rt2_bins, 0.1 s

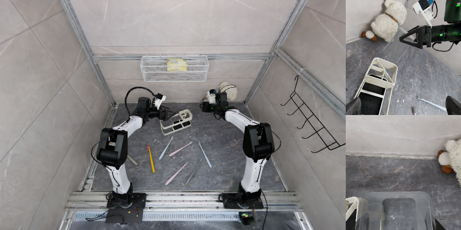R 553 -162 169, 73 36 -58, 25 -93 -27, 65. L 455 77 223, 35 -90 -26, -78 -44 45, 94. Camera -135 56 877, 65 1 -76, 0 -100 -1

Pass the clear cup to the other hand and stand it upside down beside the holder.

0 129 127 121 118 130 129 190 128 129 123 140 122 124 0
